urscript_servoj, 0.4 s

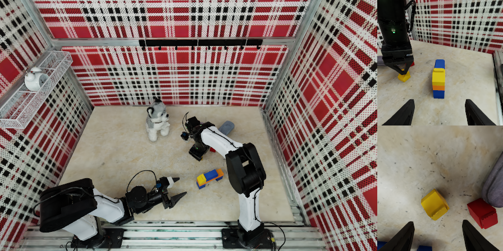R joints 29 113 87 -55 8 -24, 370 -130 65, 19 -4 -98, 76 -62 18, 60. L joints -63 92 13 72 0 1, 173 -32 120, 45 -88 -13, -89 -46 0, 66. Camera -119 -73 887, 63 1 -78, 0 -100 -1
servoj([0.5053, 1.9783, 1.5186, -0.9596, 0.1330, -0.4200]) # right
rq_move(93) # right
servoj([-1.0920, 1.6061, 0.2242, 1.2547, 0.0007, 0.0122]) # left
rq_move(76) # left

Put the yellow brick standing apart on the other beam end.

servoj([0.4786, 2.0932, 1.7031, -1.1130, 0.0473, -0.8387]) # right
rq_move(94) # right
